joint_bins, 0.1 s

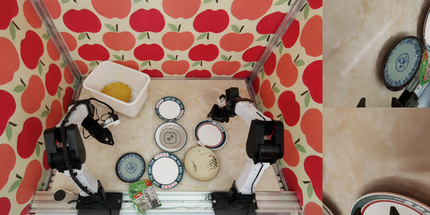R joints -2 112 77 -40 -22 17, 415 -254 62, 25 36 -90, -23 -88 -42, 33. L joints 11 106 74 -81 26 52, 253 279 95, -27 -49 -83, -51 -66 56, 31. Camera -86 37 946, 54 -1 -84, 0 -100 1

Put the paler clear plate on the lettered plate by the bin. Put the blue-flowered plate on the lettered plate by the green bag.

122 132 132 128 122 131 92 130 132 124 129 128 132 86
